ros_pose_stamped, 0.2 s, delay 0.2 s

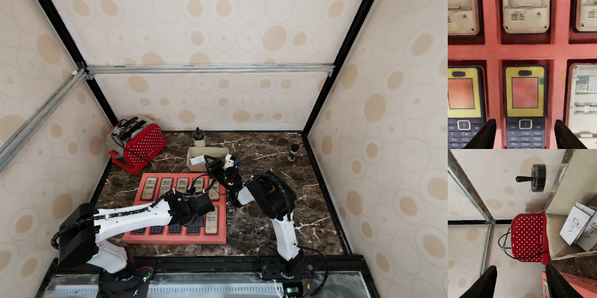R 422 14 138, 77 64 0, 0 0 -100, 55. L 169 66 84, 30 -1 -95, -3 -100 1, 61. Camera -129 -55 885, 64 -1 -77, -1 -100 0
right_pose: {position: {x: 0.4225, y: 0.0142, z: 0.1379}, orientation: {x: -0.641, y: 0.302, z: -0.299, w: 0.640}}
right_gripper: {position: 0.0555}
left_pose: {position: {x: 0.1694, y: 0.0659, z: 0.0843}, orientation: {x: 0.988, y: -0.012, z: 0.151, w: 0.005}}
left_gripper: {position: 0.0611}

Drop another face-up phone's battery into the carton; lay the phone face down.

right_pose: {position: {x: 0.4224, y: 0.0143, z: 0.1379}, orientation: {x: -0.641, y: 0.302, z: -0.299, w: 0.640}}
right_gripper: {position: 0.0560}
left_pose: {position: {x: 0.1709, y: 0.0632, z: 0.0603}, orientation: {x: 0.988, y: -0.003, z: 0.152, w: 0.004}}
left_gripper: {position: 0.0614}
